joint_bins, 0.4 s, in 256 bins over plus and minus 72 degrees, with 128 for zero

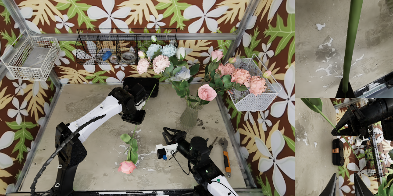R joints 22 35 17 9 -16 -80, 247 -145 213, 76 63 -19, 29 -7 95, 30. L joints -43 121 120 -76 9 -22, 322 -20 170, 6 -24 -97, -37 -91 21, 1. Camera -97 -56 899, 62 -1 -78, -2 -100 0

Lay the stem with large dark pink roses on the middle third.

67 152 124 177 79 189 81 125 144 135 127 127 107 0
